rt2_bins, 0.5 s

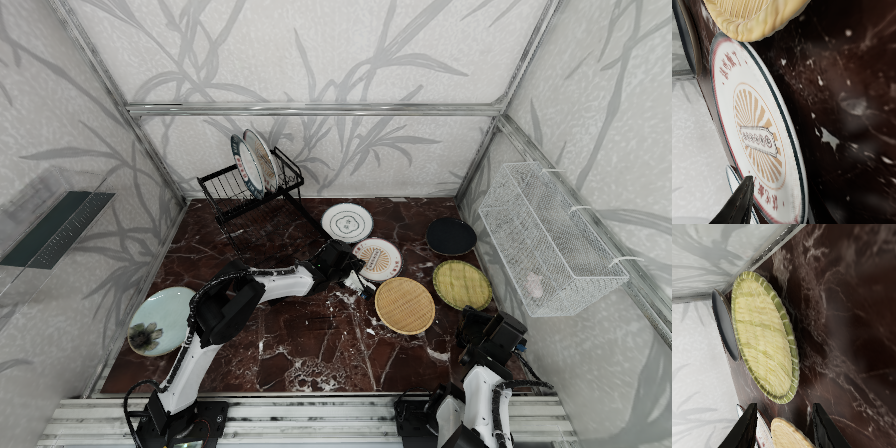R 228 -429 62, 75 -24 -61, -59 18 -79, 39. L 405 -141 24, 48 -62 -62, -37 49 -79, 34. Camera -49 -60 795, 64 0 -77, 0 -100 0

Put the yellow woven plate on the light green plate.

0 145 122 110 131 130 127 149 129 129 127 128 129 129 255
